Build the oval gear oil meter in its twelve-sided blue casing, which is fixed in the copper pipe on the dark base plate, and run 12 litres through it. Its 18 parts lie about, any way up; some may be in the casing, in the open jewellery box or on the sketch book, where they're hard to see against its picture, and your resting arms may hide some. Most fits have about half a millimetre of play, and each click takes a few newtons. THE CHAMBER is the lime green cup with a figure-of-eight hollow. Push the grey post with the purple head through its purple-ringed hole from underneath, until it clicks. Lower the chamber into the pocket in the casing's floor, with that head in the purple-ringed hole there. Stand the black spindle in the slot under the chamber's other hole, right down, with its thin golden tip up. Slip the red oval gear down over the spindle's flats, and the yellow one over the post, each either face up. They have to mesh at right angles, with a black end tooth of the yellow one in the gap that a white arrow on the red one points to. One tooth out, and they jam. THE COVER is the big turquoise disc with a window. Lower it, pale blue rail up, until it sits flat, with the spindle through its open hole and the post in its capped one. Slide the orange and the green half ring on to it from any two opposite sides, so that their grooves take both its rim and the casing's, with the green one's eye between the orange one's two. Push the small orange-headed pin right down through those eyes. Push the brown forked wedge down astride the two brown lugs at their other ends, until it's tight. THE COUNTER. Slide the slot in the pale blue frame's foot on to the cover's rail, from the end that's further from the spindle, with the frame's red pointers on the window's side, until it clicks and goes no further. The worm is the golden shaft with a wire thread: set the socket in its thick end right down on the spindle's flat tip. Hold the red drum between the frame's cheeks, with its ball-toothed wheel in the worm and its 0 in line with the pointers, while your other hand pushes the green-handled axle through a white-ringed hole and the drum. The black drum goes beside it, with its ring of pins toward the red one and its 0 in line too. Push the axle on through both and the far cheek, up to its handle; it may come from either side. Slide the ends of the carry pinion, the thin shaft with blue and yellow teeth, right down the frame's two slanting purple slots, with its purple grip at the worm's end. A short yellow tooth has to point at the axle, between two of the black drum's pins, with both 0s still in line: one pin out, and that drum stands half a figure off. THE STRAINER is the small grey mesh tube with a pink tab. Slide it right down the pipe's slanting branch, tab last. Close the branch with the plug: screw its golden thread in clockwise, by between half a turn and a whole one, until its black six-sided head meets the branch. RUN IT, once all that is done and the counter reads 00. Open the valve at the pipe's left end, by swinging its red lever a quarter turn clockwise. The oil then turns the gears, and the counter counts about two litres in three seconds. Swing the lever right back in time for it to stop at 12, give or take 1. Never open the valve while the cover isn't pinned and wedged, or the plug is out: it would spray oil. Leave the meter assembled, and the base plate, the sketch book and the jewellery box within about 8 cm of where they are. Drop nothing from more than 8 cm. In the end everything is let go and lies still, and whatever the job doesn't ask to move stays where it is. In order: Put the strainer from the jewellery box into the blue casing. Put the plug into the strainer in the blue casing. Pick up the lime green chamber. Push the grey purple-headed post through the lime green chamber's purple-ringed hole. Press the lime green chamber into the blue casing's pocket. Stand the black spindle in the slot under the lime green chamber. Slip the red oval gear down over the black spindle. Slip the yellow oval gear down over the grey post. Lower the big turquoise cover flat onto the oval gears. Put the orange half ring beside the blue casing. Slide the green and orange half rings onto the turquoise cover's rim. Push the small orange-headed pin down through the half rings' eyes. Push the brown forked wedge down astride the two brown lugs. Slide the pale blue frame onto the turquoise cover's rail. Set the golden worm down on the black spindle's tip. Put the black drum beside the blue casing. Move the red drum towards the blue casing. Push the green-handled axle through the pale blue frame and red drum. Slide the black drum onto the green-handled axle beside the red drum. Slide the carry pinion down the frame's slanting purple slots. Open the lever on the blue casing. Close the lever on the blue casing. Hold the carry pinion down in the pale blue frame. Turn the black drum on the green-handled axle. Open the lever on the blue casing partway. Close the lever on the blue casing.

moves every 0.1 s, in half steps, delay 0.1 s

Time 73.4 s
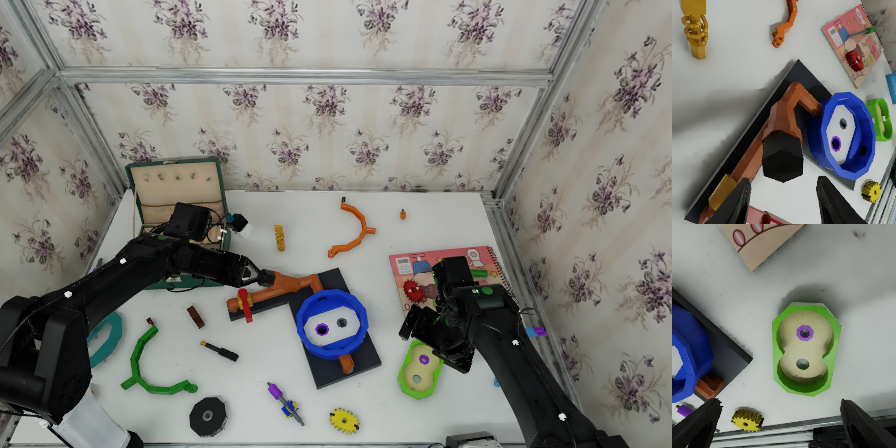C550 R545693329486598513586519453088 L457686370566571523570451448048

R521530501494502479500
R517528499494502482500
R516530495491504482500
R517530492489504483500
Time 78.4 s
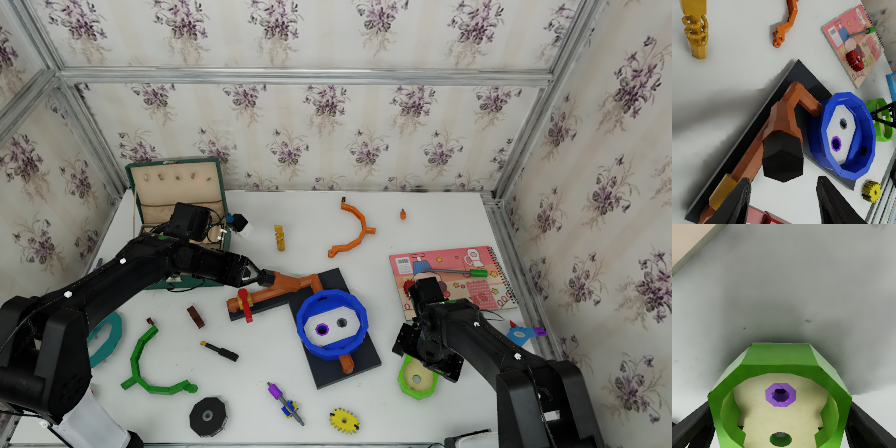C550 R549715330503600508588501452085 L457686370566571523570451448048

R500500500500498500492
hold
hold
hold
R500498500500500500460
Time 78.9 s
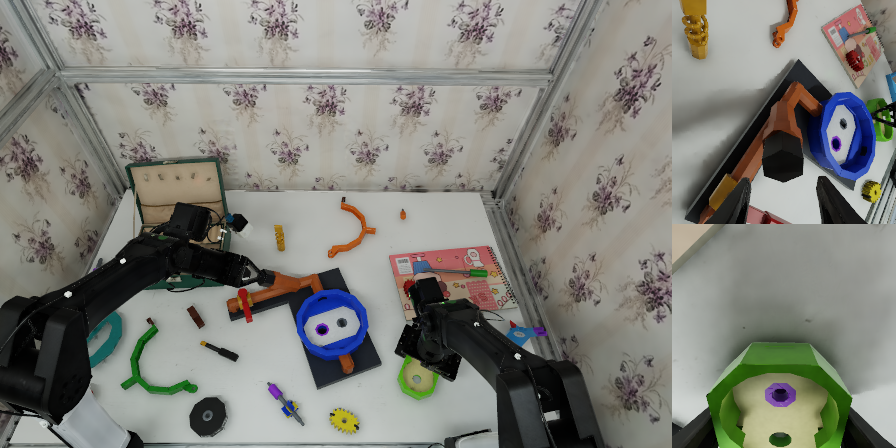C550 R549715330503600508588501452077 L457686370566571523570451448048

R500498500500500500460
R500498500500500500460
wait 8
R500480500 L494496492502498503500
R499460498 L489490486508496507500
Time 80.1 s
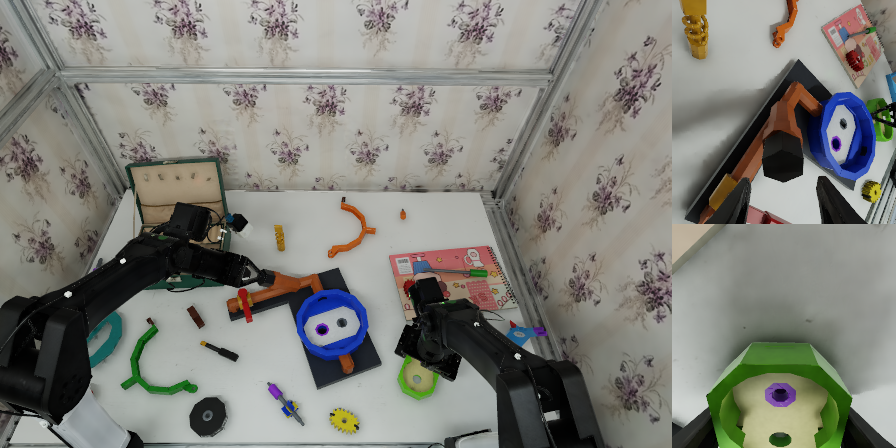C550 R549715330503600508588501453077 L456686370566571523570451448048

R499460498 L471480472515488513500
R498468504 L457466458522484518500
R500482503 L443456456529478523494
R500490503 L434456461530476525494
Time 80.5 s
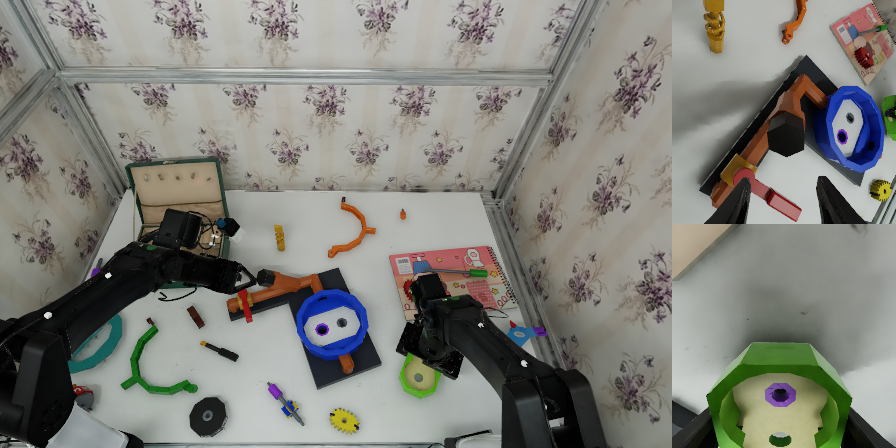C550 R549711329504600507588500453077 L451683365560573532576460449047

R498490507 L445474472522480521500
R497490510 L438484473519480524500
R497490510 L431490470517478525500
R499492508 L435494469514480522500
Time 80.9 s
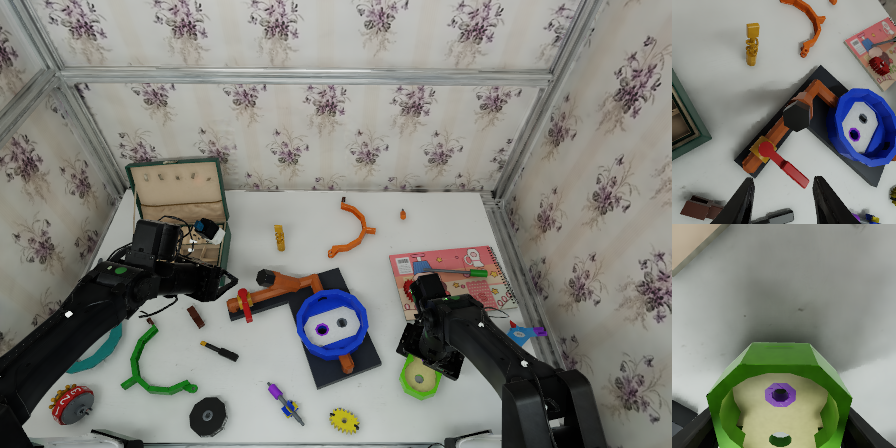C550 R549711329504600506588500453077 L443676361549573549584475452042

R499496506 L425486472517480522500
L417486476520478522500
L422492475517480522500
L417492476519482524500
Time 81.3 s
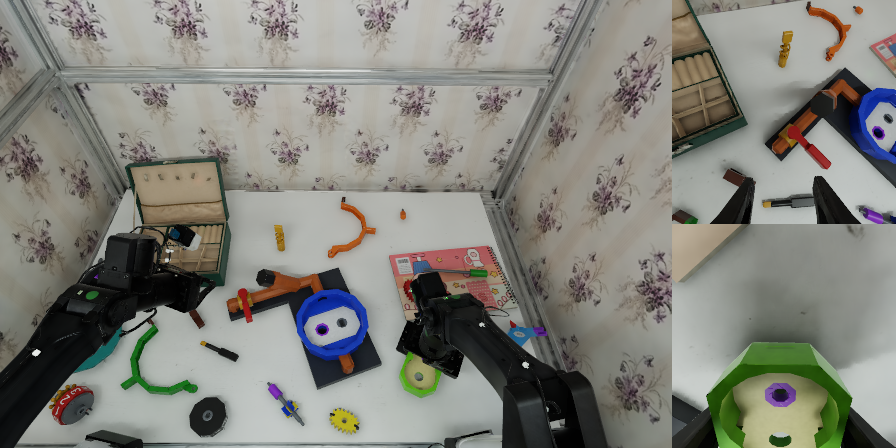C550 R549710330503600507588500453077 L432671356536570561591488460042

L414492481519482524500
L411494484516482523500
L410496486517484522500
L412496488516486520500
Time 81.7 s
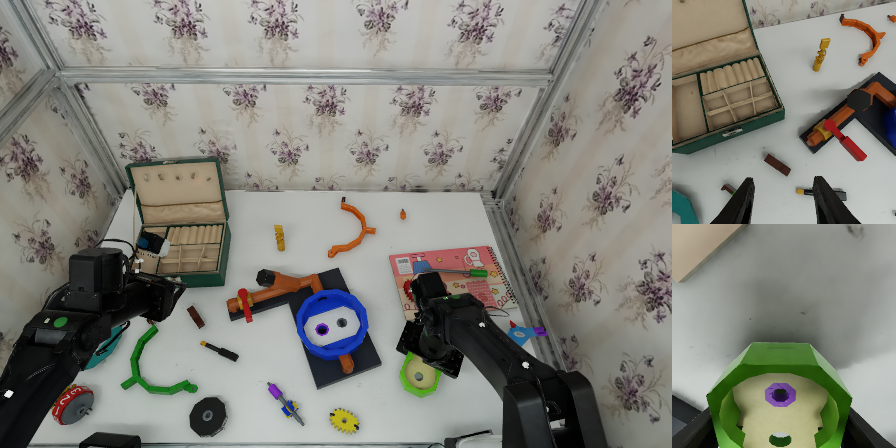C550 R549710330503600507588500453077 L419668354522565572596501470042

L411498491516486520500
L415496498516490518500
L421494506520492515500
L422496510520496512500
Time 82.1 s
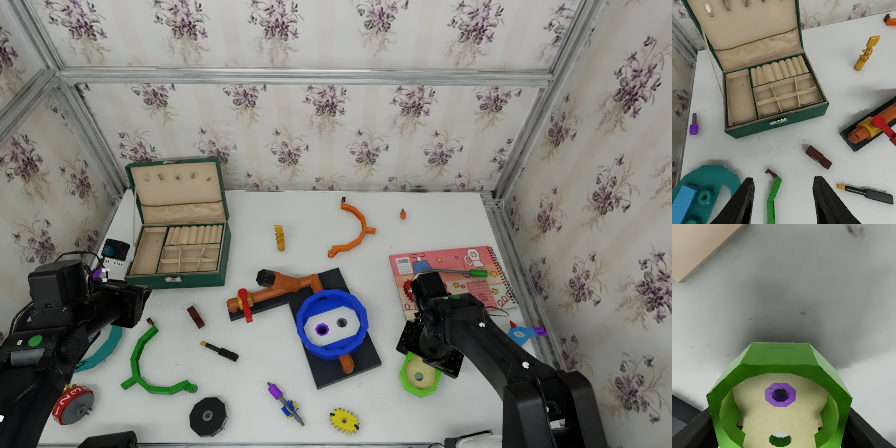C550 R549710330503600507588500453077 L402667351506562578598511484042

L427496517520498512500
L428494521519500511500
L430496527519502511500
L429506530516502508500
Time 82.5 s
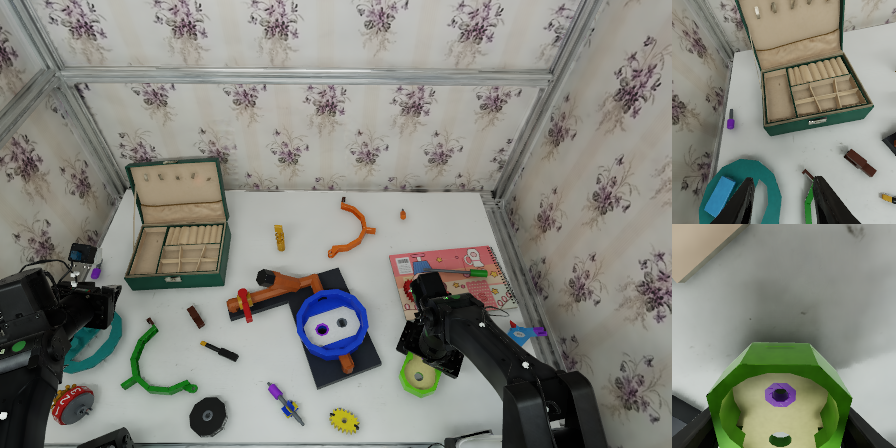C550 R549710330503600507588500453077 L387668352496557582598517494042

L430512534516502508500
L432512536517502505500
L434514542517502505500
L433516545515502503500
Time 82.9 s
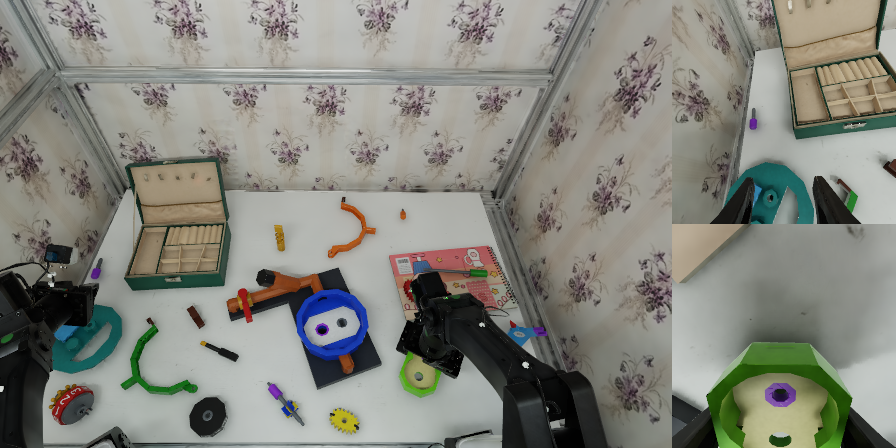C550 R549710330503600508588501453077 L373671356490554584598518500042

L435520546512502503500
L439526548510500500500
L441528551510500500500
L441522554510500500500
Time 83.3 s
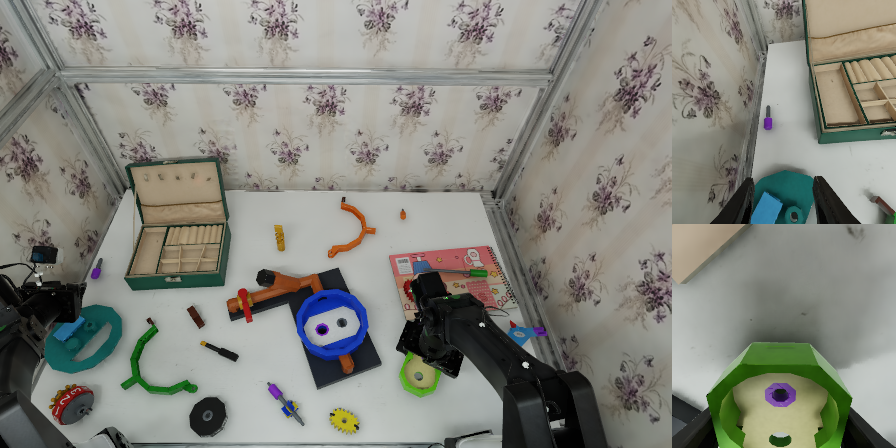C550 R549710330503600508588501453077 L362680361489554583599515504042

L444522559509500498500
L450522562509500498500
L455530563506500495500
L466542560501500492500
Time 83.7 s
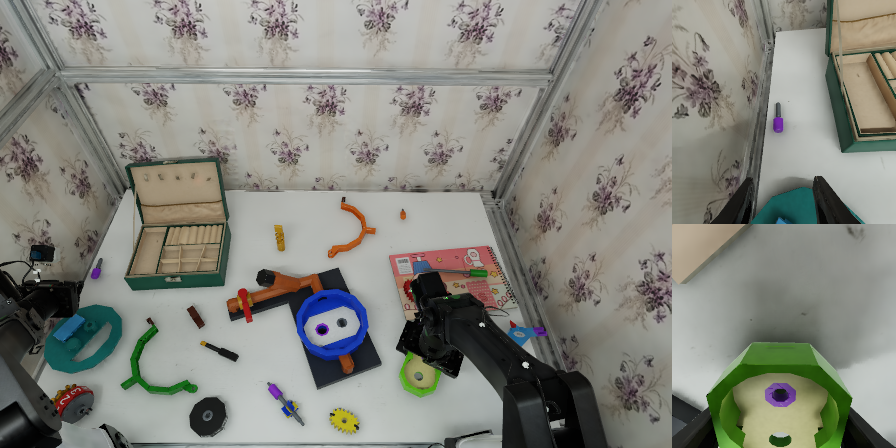C550 R549710330503600508588501453077 L354689368489556582599511505042

L473546557498500491500
L479542552498498491500
L486528541
L493524536499500496500
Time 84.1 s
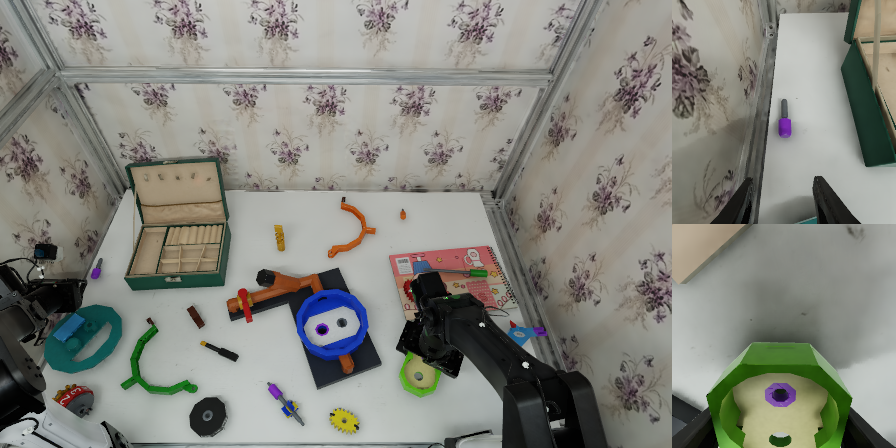C550 R549710330503600508588501453077 L350698374492560579600505506042

L495520532499500496500
L495522532
L497524525499500496500
L499522521498500497500
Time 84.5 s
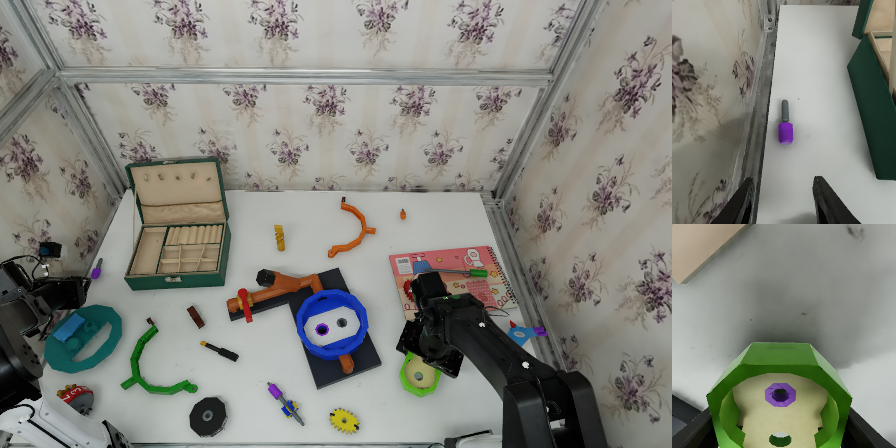C550 R549710330503600508588501453077 L349702377493562578600503506042

L497516522
L500512523499500498500
L502516522
L502518519498500497500
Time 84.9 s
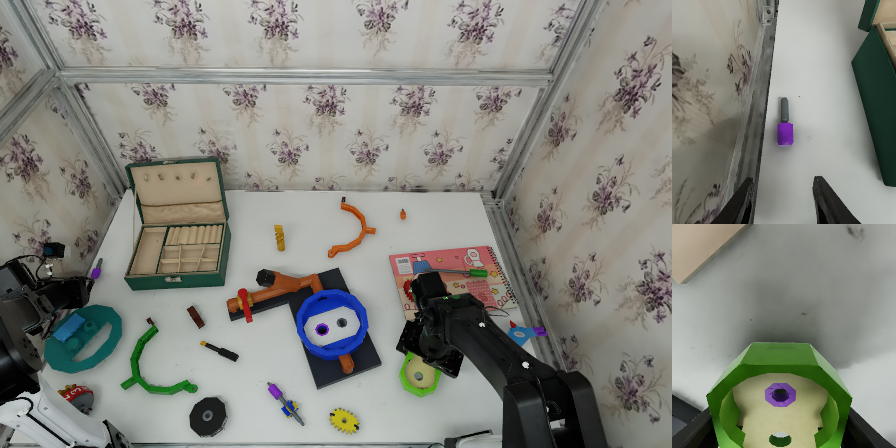C550 R549710330503600508588501453077 L349705379494563577600502506042

L501516517
L500510516
L501506512
L501504512
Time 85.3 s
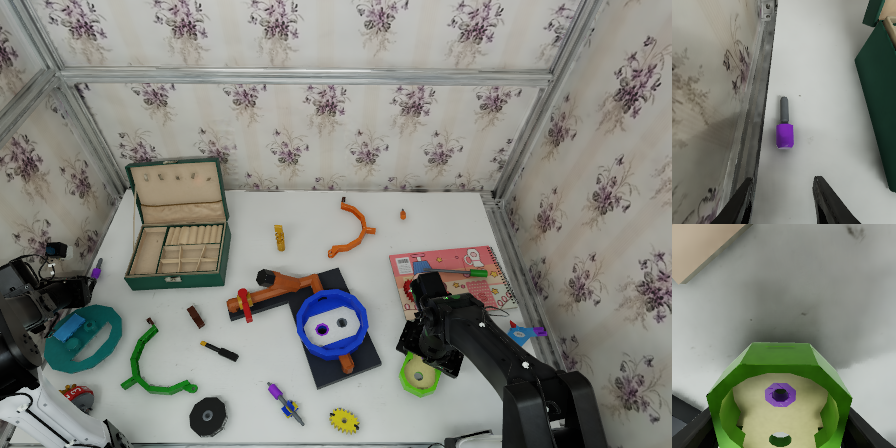C550 R549710330503600508588501453077 L349707380494564576600501507042

L503506510
L502504509
L499502506
L498498504
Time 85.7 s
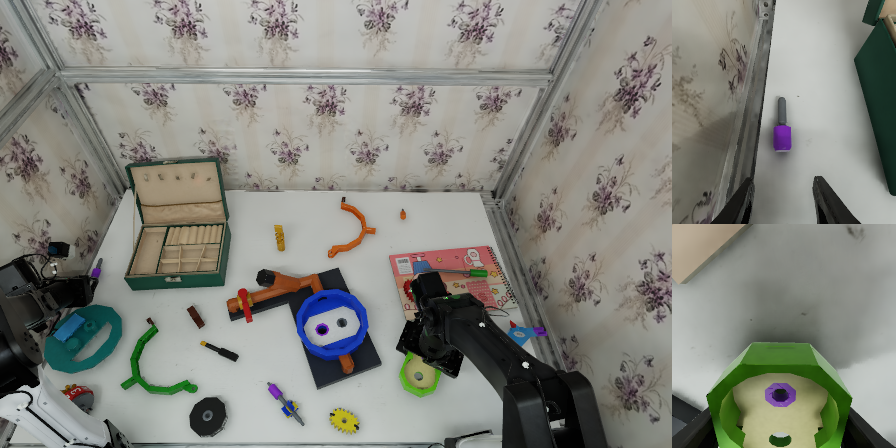C550 R549710330503600508588501453077 L349708381495565576600500506042

L498496504
hold
hold
hold
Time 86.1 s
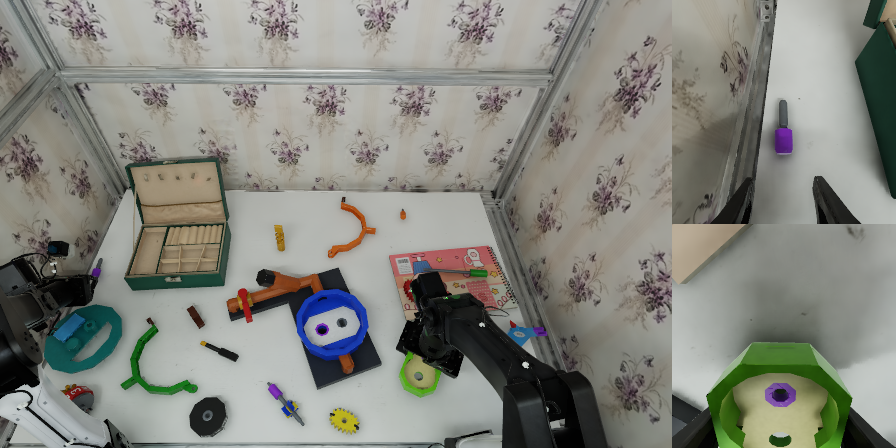C550 R549710330503600508588501453077 L349707381495564576600501507042

hold
L500514516
L498524527
L499530534
L498526530502500499500
L496516524
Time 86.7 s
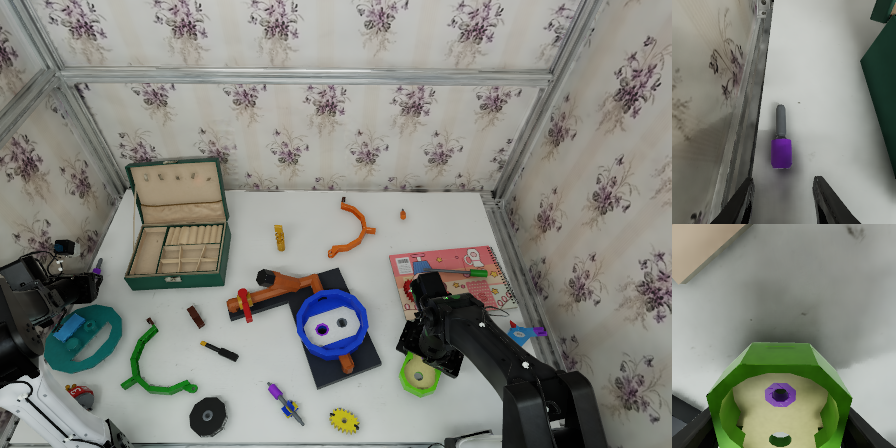C550 R549710330503600508588501453077 L349711385496565576600500506042

L493508521
L495506519
L497506515
L498510514
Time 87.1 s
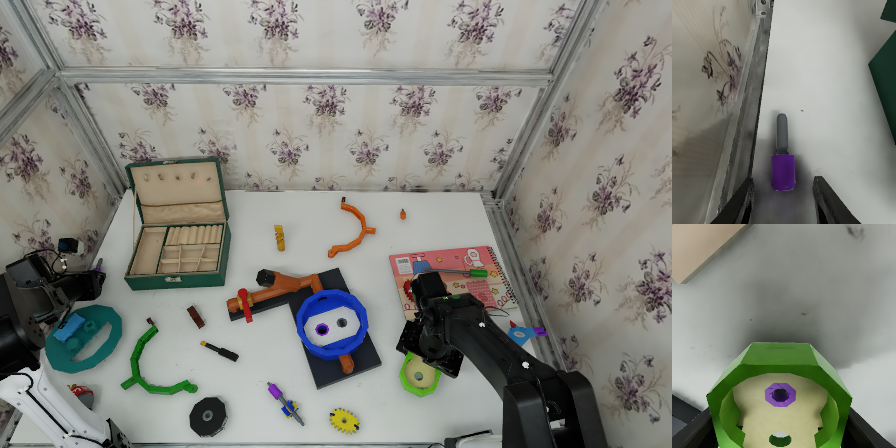C550 R549710330503600508588501453077 L349713389496564577600500506042

L499512511
L499512511
L499508508
L498504504
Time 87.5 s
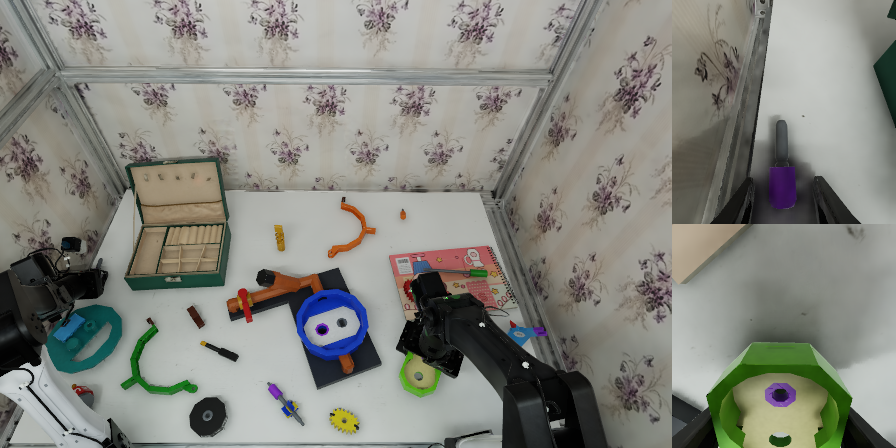C550 R549710330503600508588501453077 L349715391496564577600500506042

hold
hold
hold
L499502498500498500474
L499502498500498500474
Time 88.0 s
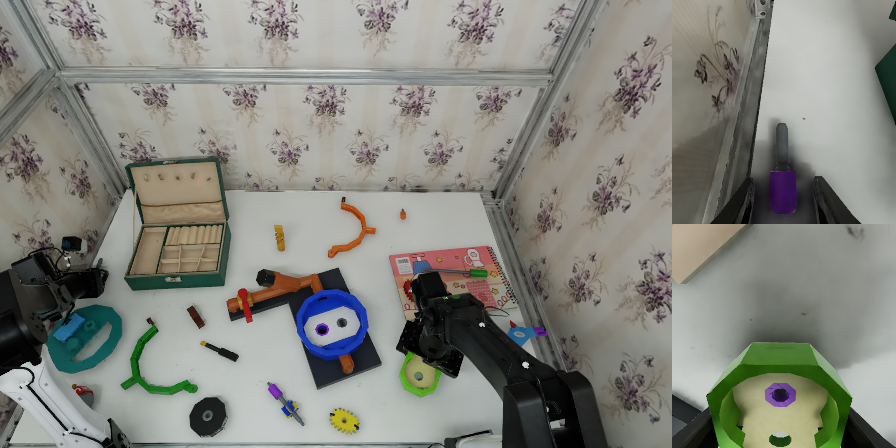C550 R549710330503600508588501453077 L348715391495564577600500506036

L499502498500500500487
hold
hold
hold
L502502499500500500483
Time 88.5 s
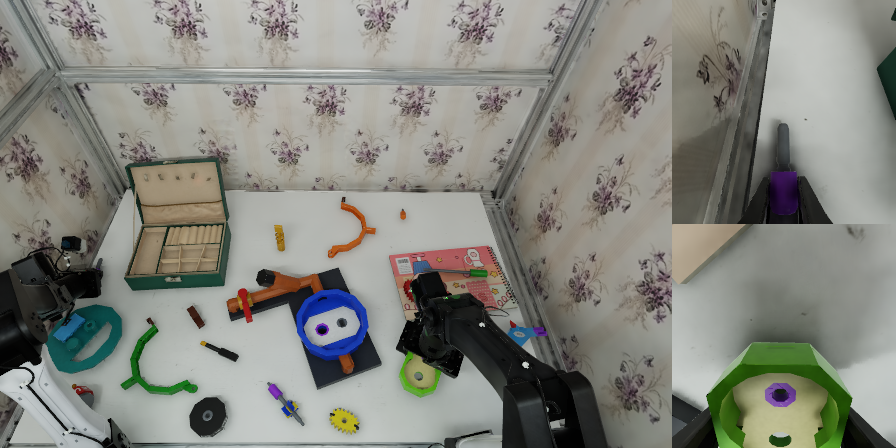C550 R549710330503600508588501453077 L348715391495564577600500507018

L502502499500500500483
L502502499500500500484
L502502499500500500484
L503502498500500500484
L503502498
L503504498
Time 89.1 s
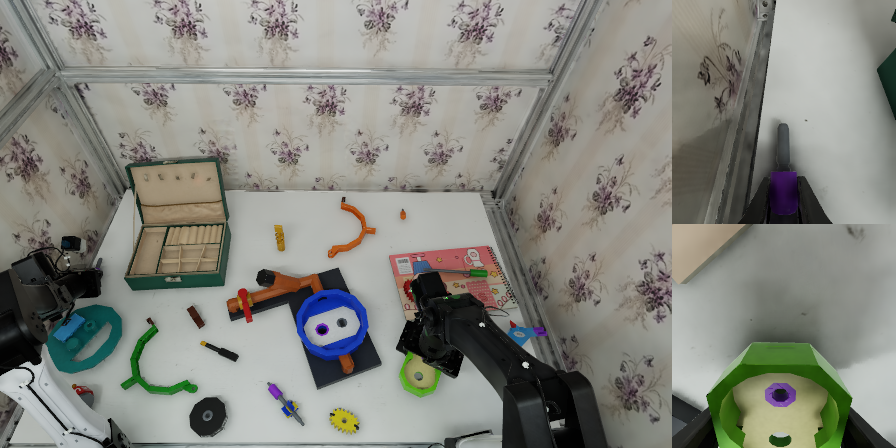C550 R549710330503600508588501453077 L348715391494563577600501507017

L503504498
L502504496
L502504496
L503502498
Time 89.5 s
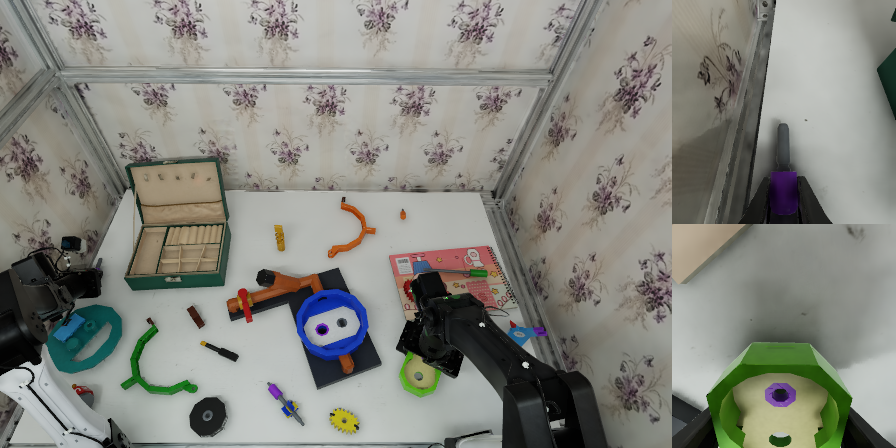C550 R549710330503600508588501453077 L348715391494563577600501507017

hold
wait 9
R498486497501494502490
R496474495504490505490
R493446491507480509490
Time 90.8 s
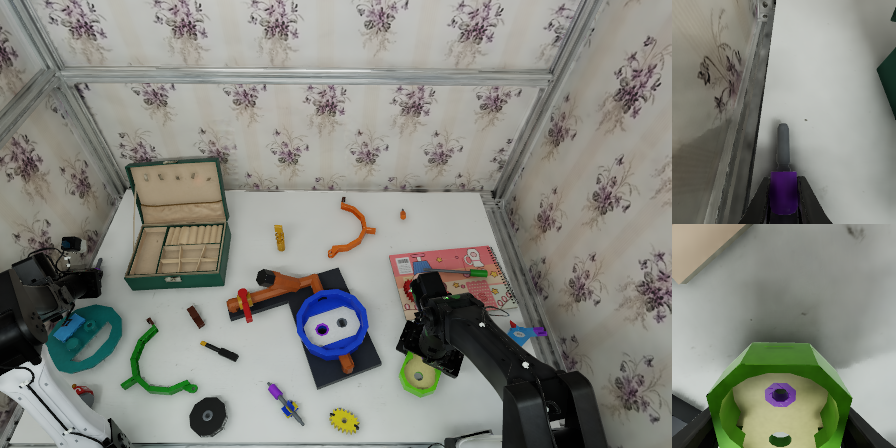C550 R549710330503600508588501453077 L348715391494563578600501507017

R487420487511470514490
R489428486510472513490
R484428482508466514490
R481430476505462513490
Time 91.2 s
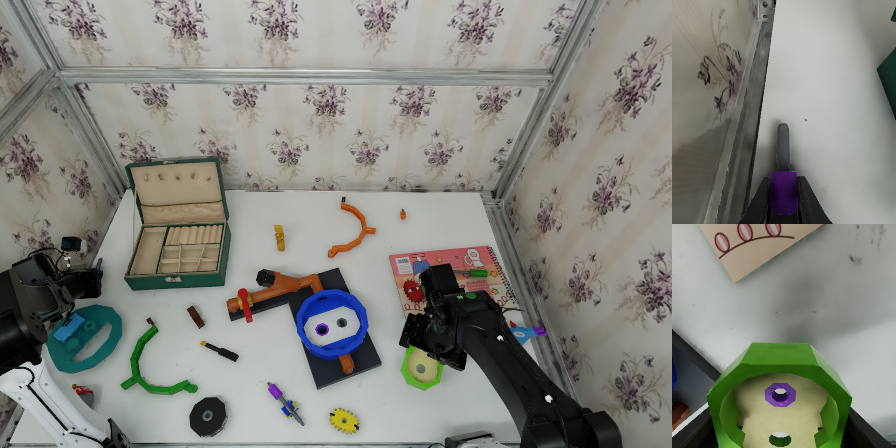C550 R547699330496599516592509463077 L348715391494563578600501507017

R483442478504466512490
R476434483510462515490
R472430484511458517490
R467420487515454519490
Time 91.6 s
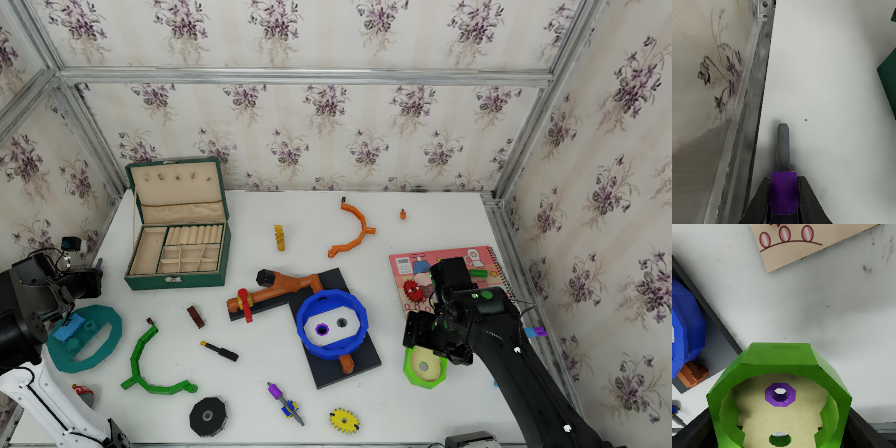C550 R545689329488598518596516478077 L348715391494563578600501507017

R463416491519450521490
R457424491519448521490
R454430490517446522490
R449436494517446522490 L502482499
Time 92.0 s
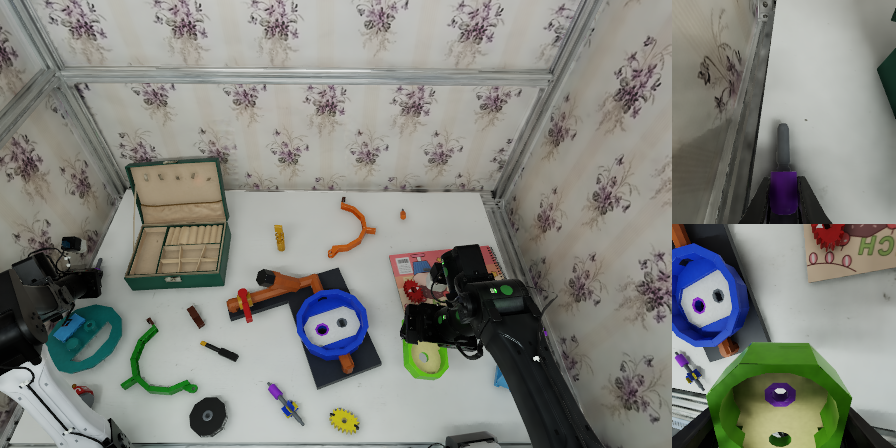C550 R541677329475594523597525500077 L348715391494563578600501507017

R448438498519446524490 L500462500
R443444502519446524490 L500446490501502502490
R441448506519446524490 L496428485505502503490
R438452508520446522490 L495408481513504507490
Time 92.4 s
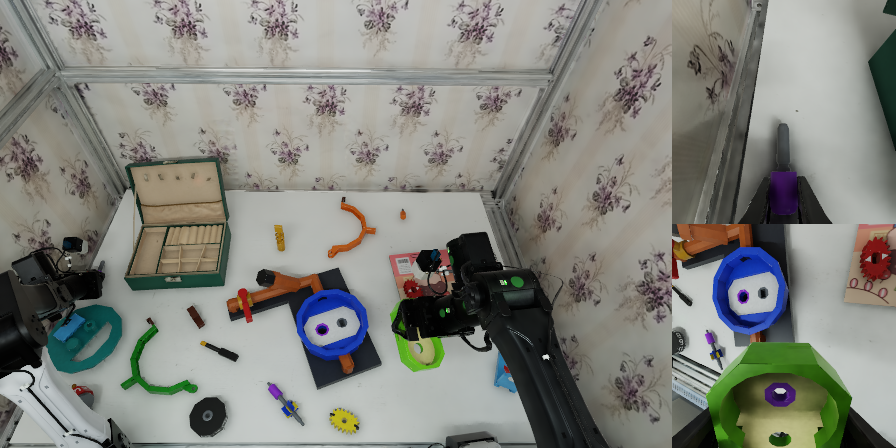C550 R535667330462589523591533525077 L350714389497567574600498506017

R435454511521446524490 L501398479517508509490
R433460509521446524490 L508396471519512508490
R435464511521450524490 L516398465519514508490
R443468509519458521490 L515412470518514506490
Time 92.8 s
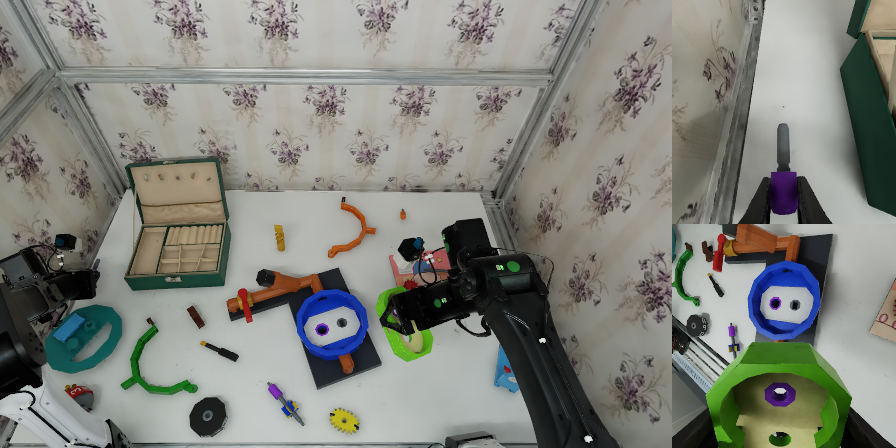C550 R527662332450584520580537547077 L354704383498566575600498505017

R445470510520460520490 L523416467518516506490
R444470513522462521490 L528418465519518505490
R443472514522462521490 L535418457519518505490
R440472517522462521490 L539416456519520505490
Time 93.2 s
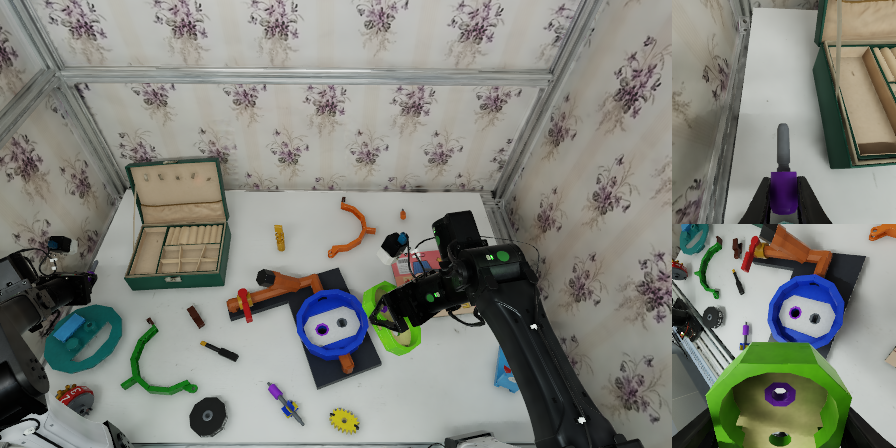C550 R521660334442580515569539561077 L359696375502564577600497499017

R438472518522460521490 L542418457521520504490
R440474517523462523490 L547424456521522504490
R440476517523462523490 L551432452520522502490
R438476515523462523490 L554434452520522502490
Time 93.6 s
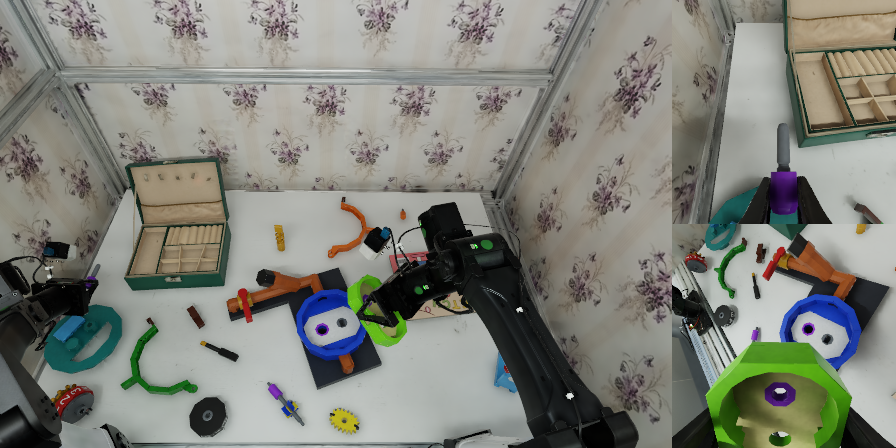C550 R515659336436576510556538573077 L367687366508560579600497492017

R436476515521460524490 L555436454518522501490
R434478516521460524490 L558438454520524500490
R434480513521460524490 L561442455520524500490
R433480512520460522490 L564446452520524500490
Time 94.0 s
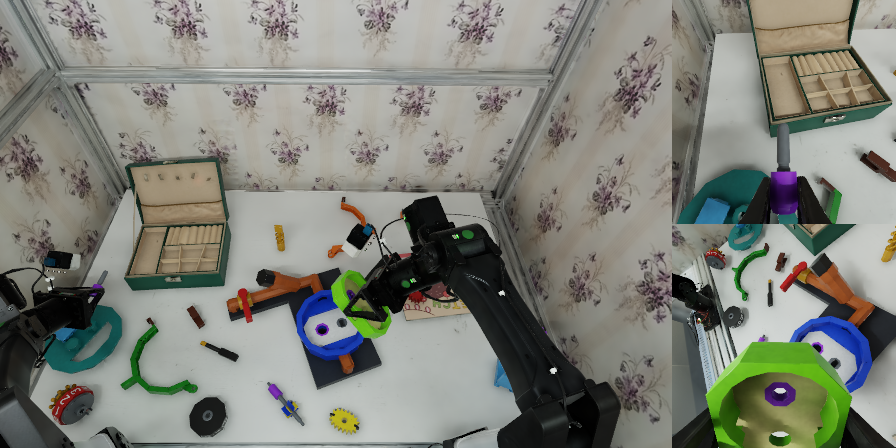C550 R507659339430571504542536584077 L377681357516556581599495484017

R433480509520462522490 L567448453519526498490
R432482510521462524490 L568450454520526497490
R432484507521462524490 L571452454520528497490
R432484507519460524490 L574456455520528497490
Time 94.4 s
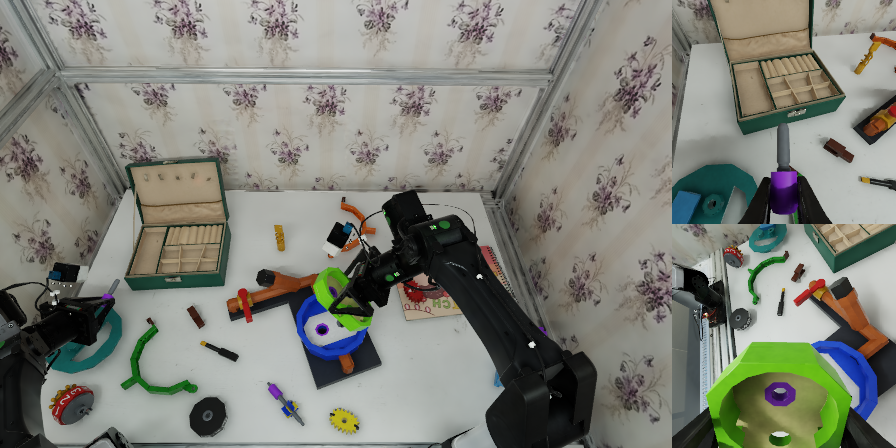C550 R499660341427568497526532591077 L388677349525552581596494474017

R431484506519460524490 L577456455522530496490
R430486504519460524490 L578458457521530494490
R449486497513470520490 L557464473519524495490
R448486495513470520490 L561464475519524495490
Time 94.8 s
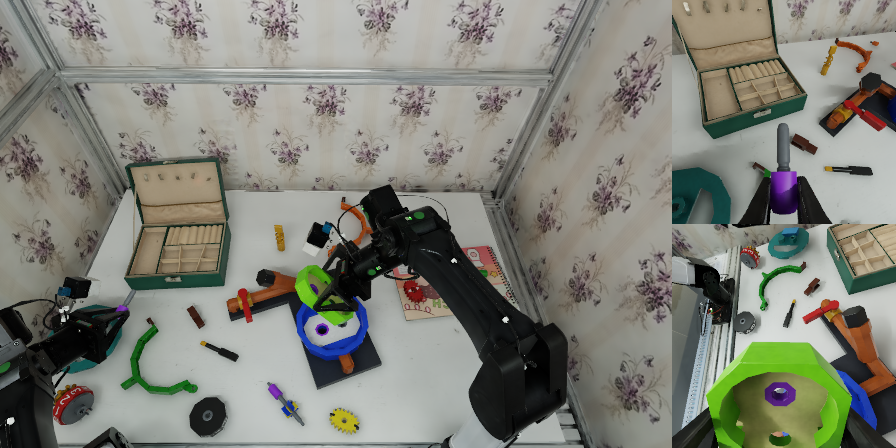C550 R490661343424565489509526596077 L399673341536547581593492464017

R444484496514468522490 L570464473521528494490
R434488496514464522490 L581464467522530493490
R427492494513462523490 L587460468525534490490
R427494491513460523490 L588462469526534487490
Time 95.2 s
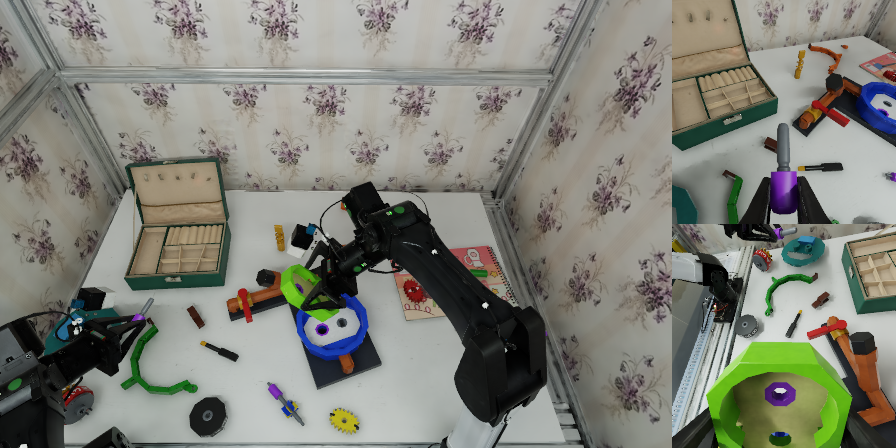C550 R483661344424562483495520598077 L409672335546542578588492453017

R430492489512462521490 L584462475525534486490
R426490484512460521490 L585464482526534485490
R422492478510456523490 L584458490529534485490
R435492475506462521490 L567456498530528487490
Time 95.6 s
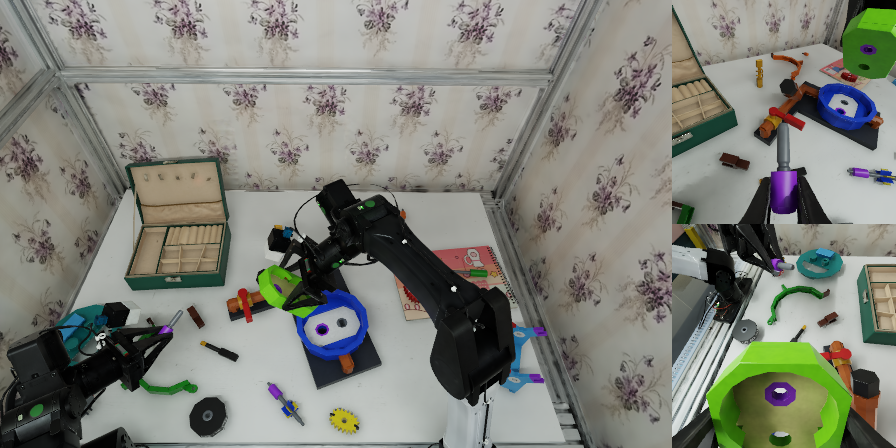C550 R472662345424560474477512597077 L424673329563534570577489437017

R437496471505462519490 L563452509532526485490
R445494469502466516490 L559452520535524486490
R454490470501472514490 L547452521534518488490
R472490471497480512490 L537446532537514489490
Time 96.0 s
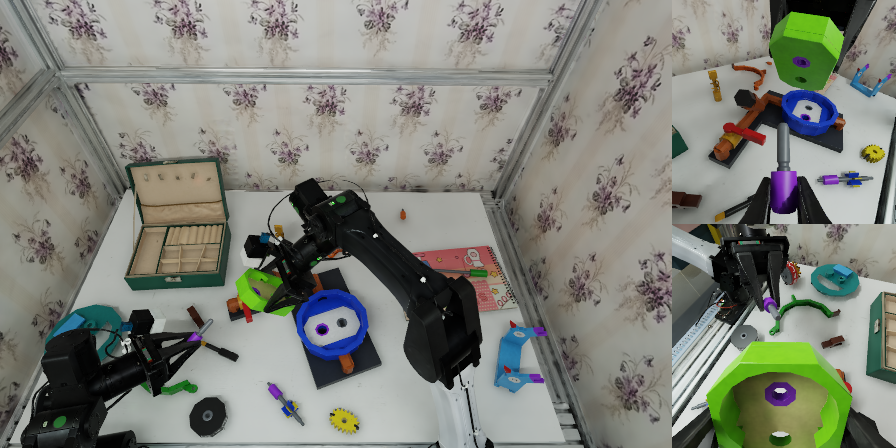C550 R463663345426558466461504592077 L437674327578525557562485423017

R487490474493488511490 L530444538537510489490
R494488482493492511490 L531450537535512490490
R493488485493494511490 L528448529535512490490
R493488485492494509490 L518442526537508492490
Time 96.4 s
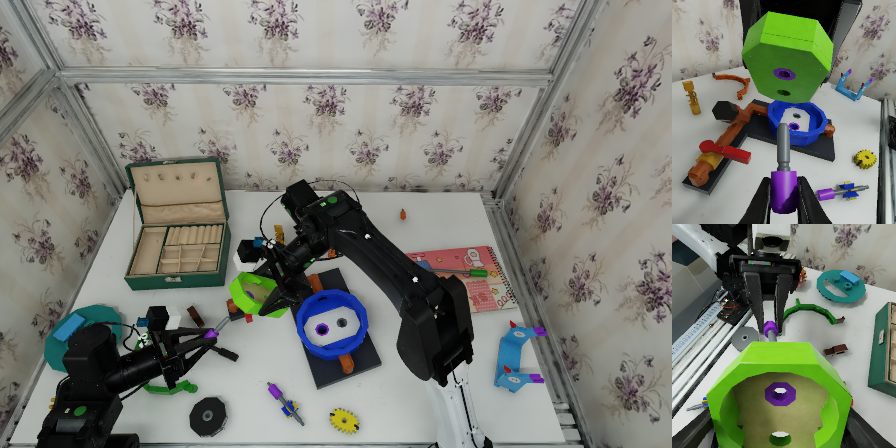C550 R461664343427558464457503590077 L443676330584519551554484417017

R493488485492494509490 L514442525537506492490
R495490487493494508490 L514446522535506493490
R494492489495496507490 L513452520532508493490
R495496494 L513452520532508493490
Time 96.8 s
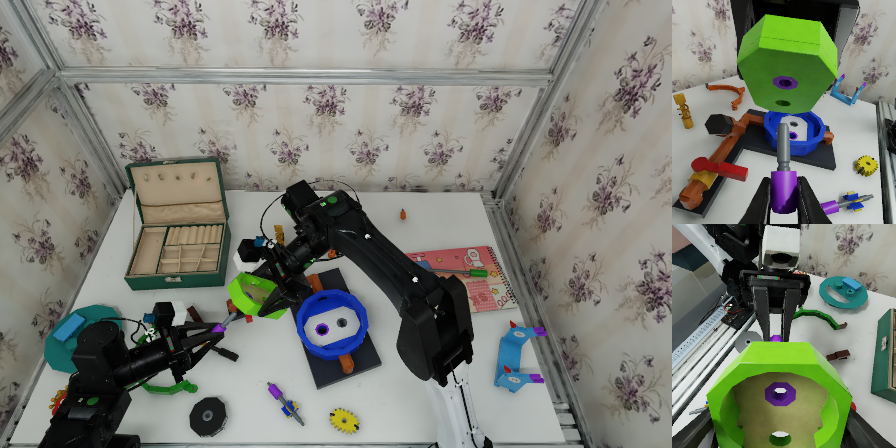C550 R461662342426555461455503589077 L446675332587514548550486414017

R498500497 L515452519532508493490
L513450513531508494490
L506448508529506495490
R500504500 L502450506528504496490
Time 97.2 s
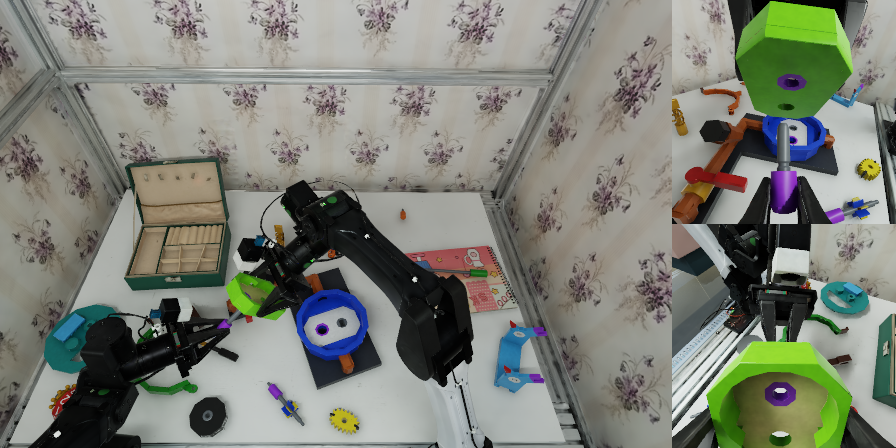C550 R460662341426553460454503589077 L448676335588512546547487413017

L502452503528504496490
L501456502525504496490
L501458502523504497490
L501466502519502498490
